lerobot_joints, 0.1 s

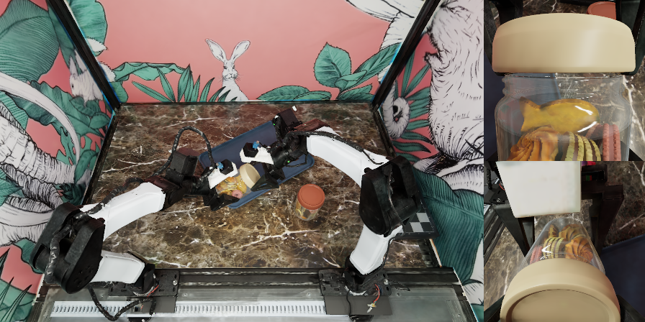R joints 29 102 80 -52 -50 -64, 270 -12 168, -22 75 -62, 97 20 -9, 84. L joints -28 78 38 -3 37 29, 253 51 128, 21 -81 -55, -96 -27 2, 82. Camera -139 8 871, 55 1 -83, 0 -100 -2
{"right_j1.pos": 28.9, "right_j2.pos": 102.3, "right_j3.pos": 80.4, "right_j4.pos": -52.3, "right_j5.pos": -49.7, "right_j6.pos": -63.9, "right_grip.pos": 90, "left_j1.pos": -27.6, "left_j2.pos": 78.4, "left_j3.pos": 38.4, "left_j4.pos": -3.2, "left_j5.pos": 36.5, "left_j6.pos": 28.8, "left_grip.pos": 88}

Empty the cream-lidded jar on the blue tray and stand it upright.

{"right_j1.pos": 27.5, "right_j2.pos": 101.1, "right_j3.pos": 82.5, "right_j4.pos": -56.5, "right_j5.pos": -50.0, "right_j6.pos": -66.4, "right_grip.pos": 46, "left_j1.pos": -27.6, "left_j2.pos": 78.1, "left_j3.pos": 38.4, "left_j4.pos": -2.5, "left_j5.pos": 36.5, "left_j6.pos": 28.7, "left_grip.pos": 44}
